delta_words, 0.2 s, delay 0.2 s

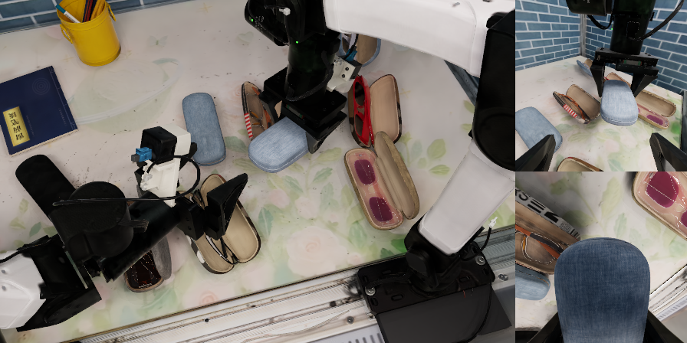R 55 560 401, -7 99 -11, 71 -3 -71, 62. L -64 516 315, 64 14 76, 77 -14 -62, 88. Camera 694, -1 86 51, 100 1 0

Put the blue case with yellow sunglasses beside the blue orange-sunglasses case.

R right 0 tipaway 0 close 17 L left 50 down 36 away 44 tipnear 19 ccw 14 tipleft 7 open 1
